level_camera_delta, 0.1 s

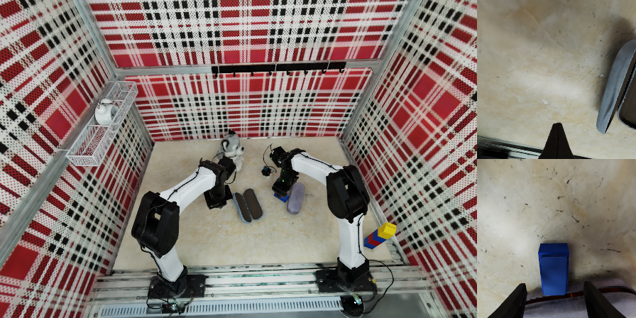R 188 831 503, 0 100 1, 62 0 79, 56. L -91 777 405, 1 100 1, 94 -2 34, 0. Camera 881, -1 76 65, 100 2 0

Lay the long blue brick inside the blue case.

R500516499500500500499 L500500500
